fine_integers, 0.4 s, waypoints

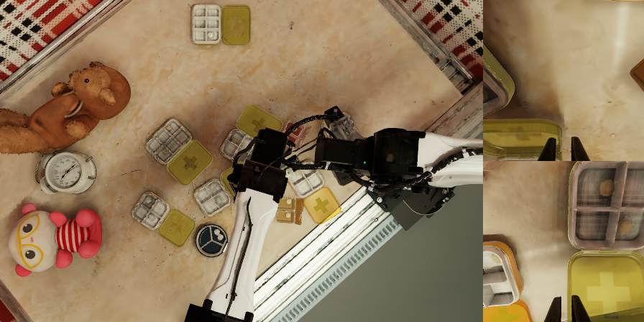R 124 -199 53, 6 -1 -100, -25 -97 0, 11. L 208 5 34, 0 10 -99, -99 13 2, 11. Camera 218 17 862, 7 -5 -100, -65 -76 0
12401,-19859,5253,31100,-3961,1024,1063,20759,470,3416,-20234,23118,1215,1101

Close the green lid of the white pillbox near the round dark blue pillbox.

12481,-20176,4931,30997,-4173,1249,0,20923,463,3299,-20326,23022,1084,0
